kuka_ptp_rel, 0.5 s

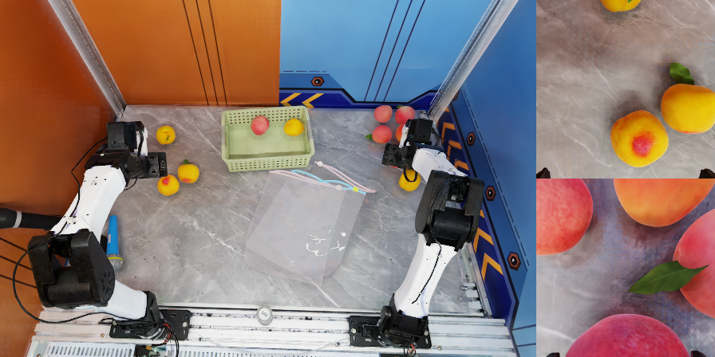R joints -11 125 87 -20 1 0, 519 -407 40, 53 -11 -84, -20 -98 0, 72. L joints 7 89 69 -37 0 -1, 395 350 155, 54 6 -84, 12 -99 0, 82. Camera -99 -11 933, 51 3 -86, 3 -100 -1

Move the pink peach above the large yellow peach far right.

R: PTP_REL {A1 -0.59, A2 -6.69, A3 3.46, A4 -8.63, A5 -3.54, A6 -0.44}
R: GRIP(72.8)
L: GRIP(82.3)
